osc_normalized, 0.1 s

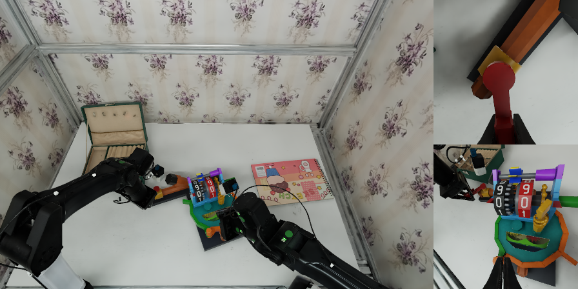R 210 -85 177, 56 55 -62, 52 -82 -25, 0. L 303 165 62, 11 -11 -99, -51 -86 4, 16. Camera -113 -62 867, 65 -1 -76, 0 -100 2

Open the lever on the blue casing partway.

[0.000, 0.000, 0.000, 0.000, 0.000, 0.000, 1.00, 0.015, 0.019, 0.001, 0.000, 0.002, -0.106, 0.66]
